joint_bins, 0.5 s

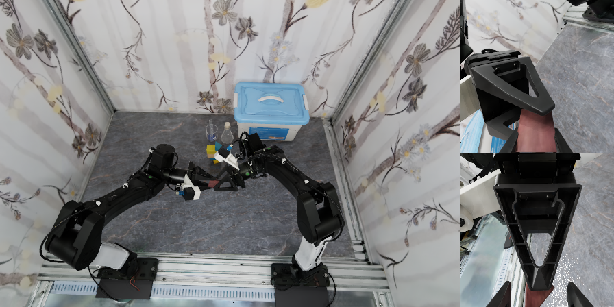R joints 26 103 78 -49 -69 -36, 256 0 205, -33 88 -34, 81 9 -57, 49. L joints -23 85 47 8 64 81, 258 22 211, -3 -97 -24, -57 22 -79, 29. Camera -112 -39 974, 54 0 -84, 3 -100 2

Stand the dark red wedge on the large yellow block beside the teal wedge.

113 128 140 90 131 97 136 141 127 138 92 135 142 49
